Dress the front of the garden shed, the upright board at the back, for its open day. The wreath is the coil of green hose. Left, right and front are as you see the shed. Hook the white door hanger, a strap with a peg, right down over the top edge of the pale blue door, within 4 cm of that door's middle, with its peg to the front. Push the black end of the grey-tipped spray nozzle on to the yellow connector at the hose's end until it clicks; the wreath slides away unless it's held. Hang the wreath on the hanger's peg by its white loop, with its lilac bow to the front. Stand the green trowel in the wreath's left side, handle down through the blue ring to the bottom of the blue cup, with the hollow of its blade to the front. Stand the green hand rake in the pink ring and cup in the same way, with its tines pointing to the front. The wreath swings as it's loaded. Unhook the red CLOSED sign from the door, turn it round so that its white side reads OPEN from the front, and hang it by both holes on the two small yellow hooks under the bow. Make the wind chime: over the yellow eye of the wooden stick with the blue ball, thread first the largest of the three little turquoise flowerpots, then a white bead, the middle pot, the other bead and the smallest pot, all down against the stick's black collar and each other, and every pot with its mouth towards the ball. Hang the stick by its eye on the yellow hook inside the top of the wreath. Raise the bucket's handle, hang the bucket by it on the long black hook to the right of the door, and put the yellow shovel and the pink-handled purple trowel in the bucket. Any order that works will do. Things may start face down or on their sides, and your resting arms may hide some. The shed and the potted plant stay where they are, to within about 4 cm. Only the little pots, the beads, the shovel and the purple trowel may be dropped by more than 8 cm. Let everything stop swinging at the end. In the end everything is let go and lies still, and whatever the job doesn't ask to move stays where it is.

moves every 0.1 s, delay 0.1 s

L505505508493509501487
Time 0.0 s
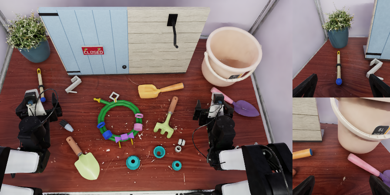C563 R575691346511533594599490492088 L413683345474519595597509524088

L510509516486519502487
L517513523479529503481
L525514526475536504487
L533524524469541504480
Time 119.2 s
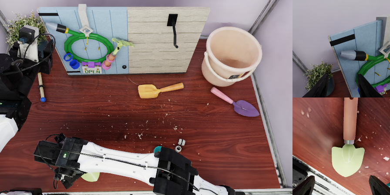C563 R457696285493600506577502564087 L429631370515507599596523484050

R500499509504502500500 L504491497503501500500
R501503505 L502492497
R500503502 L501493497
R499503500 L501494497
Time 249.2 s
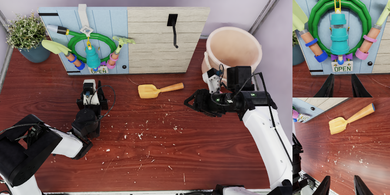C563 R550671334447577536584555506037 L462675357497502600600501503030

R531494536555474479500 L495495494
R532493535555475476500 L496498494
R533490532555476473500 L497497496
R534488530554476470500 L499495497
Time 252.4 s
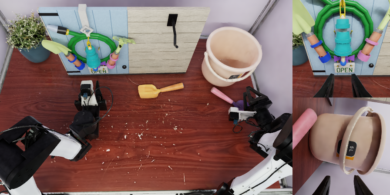C563 R610684356472508596485401504037 L461674356495500600600500505030

R498499519500496501500
R499500523500496501500
R497508522498495503500
R497516515495496505500
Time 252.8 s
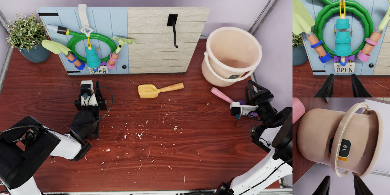C563 R610679362469505595481402499037 L461674356495500600600500505030

R498518511494497505500
R497516506495498505500
R497515503496499504500
R497515501496500504500
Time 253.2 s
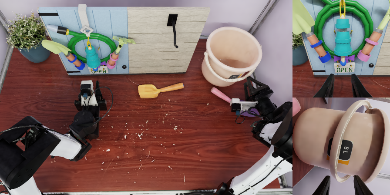C563 R610680365467506594482402500037 L461674356495501600600500505030

R497514501496500503500
R498514501496500503500
R498514501497500503500
R497512506497500503500
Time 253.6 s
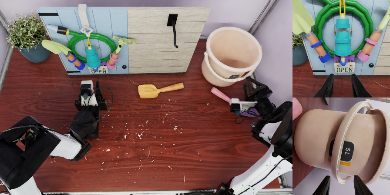C563 R610682365466507594483401502037 L461674356495501600600500505030

R496509511
R496502515
R498499516
R500500512
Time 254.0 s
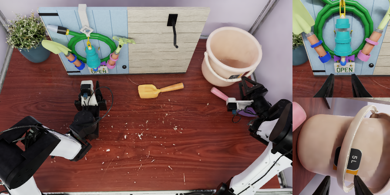C563 R607684369464508593484401502037 L461674356495501600600500505030

R502502510499503501500
R503502506499503501500
R503502504
R504501502
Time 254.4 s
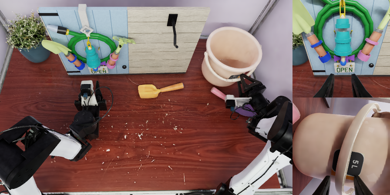C563 R606684370465508593484401503037 L461674356495501600600500505030

R503501502
R503498502500502501487
R502495502500502502487
R502495502500501502493
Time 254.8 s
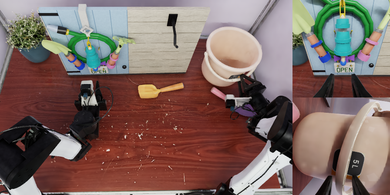C563 R607684371465508593484401503025 L461674356495501600600500505030

R501495502
R503488498500502502500
R504482495500503503500
R505475493500503504500
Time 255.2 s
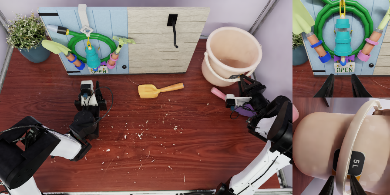C563 R607685371466509593487401505025 L461674356495501600600500505030

R504469491501504505500
R503467491502503505500
R504467490502504505500
R506466491502504505500
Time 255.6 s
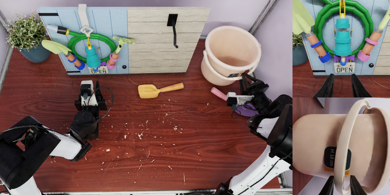C563 R606678369466508594492400506025 L461674356495501600600500505030

R506465492502504505500
R505462494501504506500
R503461495501504508500
R503459498501505509500
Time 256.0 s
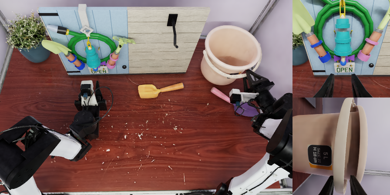C563 R607670368468506595498400506025 L461674356495501600600500505030

R503459500501505509500
R503459505499505509500
R503456510498505508500
R500454518494506506500
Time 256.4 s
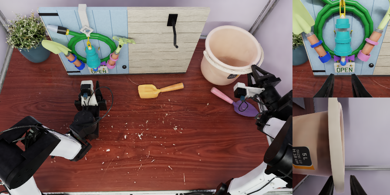C563 R608661369471506596507401508025 L461674356495501600600500505030

R498455523490506505500
R497461527485506504500
R498469529482507503500
R498480530479508502500
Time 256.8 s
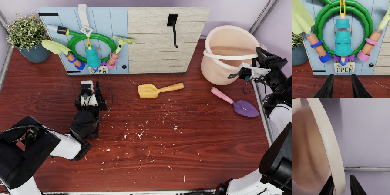C563 R606647380474513596511402517025 L461674356495501600600500505030

R497488529478508502500
R500499518482506501500
R502507517483506502500
R503509515485506501500
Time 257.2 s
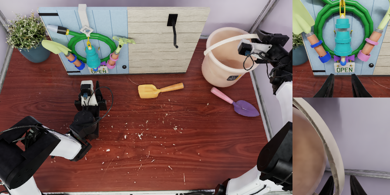C563 R604640388478527594513405530025 L461674356495501600600500505030

R501504519487506501500
R499502513490504500500
R500501510493503500500
R501500509496503501500
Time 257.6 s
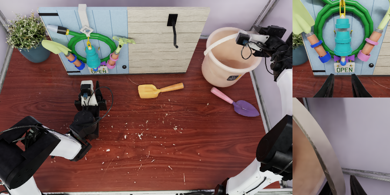C563 R604642394482539590516410542025 L461674356495501600600500505030

R501498510498503501500
R500497510
R500495509
R500493509
